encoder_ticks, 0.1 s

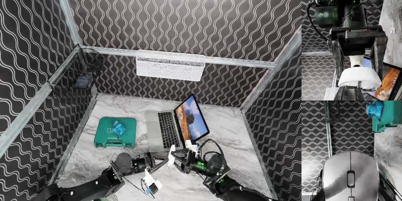R joints 35 75 21 52 -41 90, 225 -20 203, 25 97 -2, -4 -1 -100, 58. L joints -41 65 17 50 30 91, 200 19 217, 32 -95 1, 3 0 -100, 13. Camera -60 76 876, 67 5 -74, 11 -99 3
2443,2901,2292,2640,1580,3077,58,1576,2787,2242,2612,2390,3081,13

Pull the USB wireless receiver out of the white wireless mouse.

2443,2901,2292,2640,1580,3078,52,1606,2770,2232,2606,2420,3080,7
